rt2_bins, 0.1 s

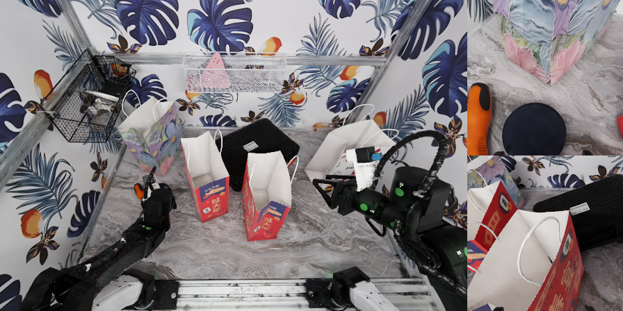R 207 -195 356, 74 53 -41, 42 -85 -33, 50. L 314 304 110, 84 31 -44, 36 -93 4, 51. Camera -73 44 808, 63 -2 -78, -1 -100 2

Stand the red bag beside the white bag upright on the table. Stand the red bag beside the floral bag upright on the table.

0 127 132 121 122 110 135 120 120 124 135 138 134 118 119
